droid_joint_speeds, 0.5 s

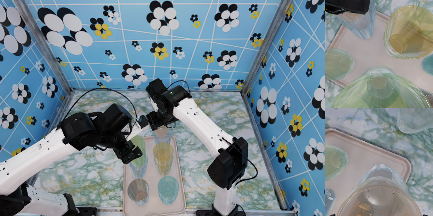R joints 39 105 111 -76 3 10, 325 -56 238, 29 17 -94, 48 -88 -1, 74. L joints -53 80 90 -70 1 0, 192 40 277, 28 -40 -87, -81 -58 1, 85. Camera -132 -79 889, 64 2 -77, 2 -100 -1

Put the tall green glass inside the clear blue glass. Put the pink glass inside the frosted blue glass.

[0.00, -0.07, -0.52, 0.37, 0.00, 0.00, 0.26, 0.01, -0.11, -0.53, 0.34, 0.00, 0.00, 0.14]
